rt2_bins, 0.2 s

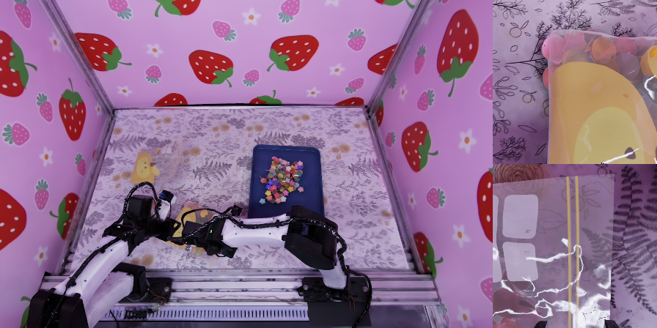R 142 44 37, 31 2 -95, -40 -90 -15, 34. L 204 215 40, 45 -38 -81, -41 -89 19, 32. Camera -169 -45 979, 55 1 -84, 0 -100 -1

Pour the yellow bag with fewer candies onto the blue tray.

0 127 127 123 128 128 128 166 126 128 123 128 129 128 165
